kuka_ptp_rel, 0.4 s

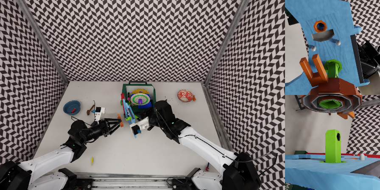R joints 36 72 49 -5 -19 -84, 286 -27 225, 48 76 -45, 46 21 86, 20. L joints -26 65 18 46 39 -75, 246 66 223, 42 -91 -1, -22 -11 97, 48. Camera -109 -52 870, 64 0 -77, 0 -100 0

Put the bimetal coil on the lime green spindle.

R: GRIP(0.0)
L: PTP_REL {A1 -1.52, A2 2.95, A3 1.08, A4 1.94, A5 -1.02, A6 -0.16}
L: GRIP(6.0)
